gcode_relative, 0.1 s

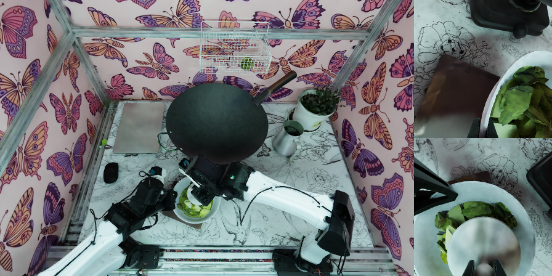R 193 64 189, 27 35 -90, 81 -59 1, 16. L 198 158 114, 54 -44 -72, -7 -87 48, 5. Camera -92 47 937, 55 0 -84, 2 -100 2

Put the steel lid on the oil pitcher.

T1 G91 G1 X1.8 Y-26.2 Z3.7 A0.0 B0.1 C-2.2 S0.0
T2 G91 G1 X0.0 Y0.0 Z0.0 A0.0 B0.0 C0.0 S0.0
